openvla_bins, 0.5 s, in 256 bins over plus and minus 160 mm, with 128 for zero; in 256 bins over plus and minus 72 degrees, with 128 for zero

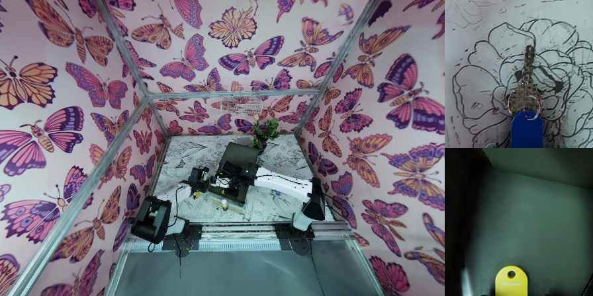R 23 233 724, -34 56 75, 15 -75 64, 36. L -121 247 907, 23 21 95, 91 31 -28, 36. Camera 877, -3 -63 -77

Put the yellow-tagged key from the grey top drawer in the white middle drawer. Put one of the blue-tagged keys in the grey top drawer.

128 128 128 128 128 128 99 128 128 128 128 128 128 98
